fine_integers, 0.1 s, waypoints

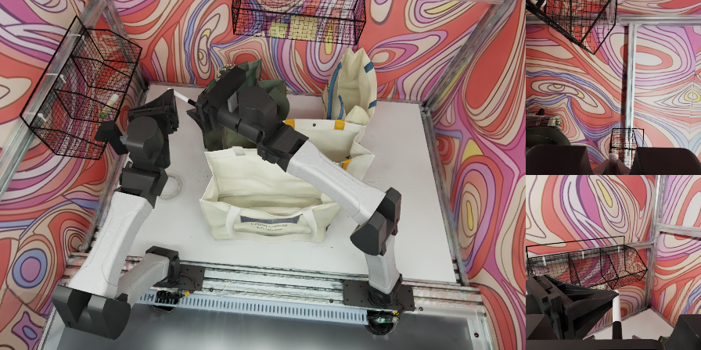R 324 222 382, 47 88 -3, 88 -47 0, 41. L 357 289 387, 96 29 -2, 2 0 100, 8. Camera -155 27 961, 48 3 -88, 9 -100 1
32432,22179,38181,-15877,-9494,-15470,4050,35653,28852,38702,10757,14408,14192,781

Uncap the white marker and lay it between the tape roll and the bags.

32529,22119,38145,-15937,-9418,-15554,0,35569,28931,38809,10860,14378,14132,0
